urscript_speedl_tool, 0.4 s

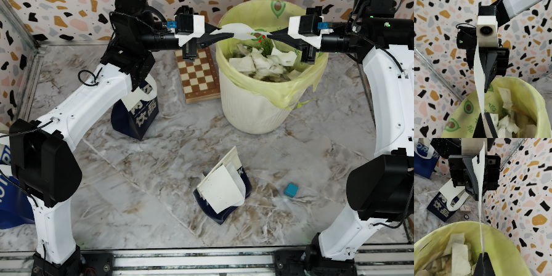R 133 473 449, -94 22 26, 10 -56 82, 0. L 38 461 443, 100 -7 -4, 0 54 -84, 1. Camera 843, -1 91 42, 100 1 0

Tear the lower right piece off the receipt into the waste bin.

speedl(in_tool([-0.050, 0.030, -0.031, -0.01, -0.10, 0.38]), a=5) # right
rq_move(255) # right
speedl(in_tool([0.000, 0.000, -0.001, 0.00, 0.00, 0.00]), a=5) # left
rq_move(255) # left
